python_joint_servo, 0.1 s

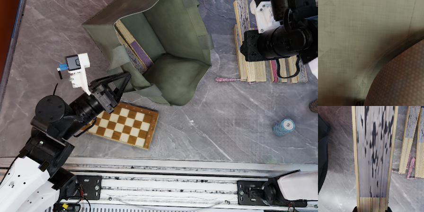R joints 18 91 98 -72 -4 9, 340 -185 251, 40 19 -89, 19 -97 -12, 23. L joints -26 43 23 19 19 -50, 254 118 252, 71 -71 -3, -43 -46 77, 18. Camera -2 22 817, 31 2 -95, 3 -100 -1
right.servo_j([0.315, 1.580, 1.715, -1.256, -0.065, 0.152])
right.gripper.move(0.023)
left.servo_j([-0.449, 0.758, 0.394, 0.328, 0.334, -0.872])
left.gripper.move(0.018)

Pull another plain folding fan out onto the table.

right.servo_j([0.265, 1.648, 1.726, -1.238, -0.028, 0.112])
right.gripper.move(0.000)
left.gripper.move(0.000)
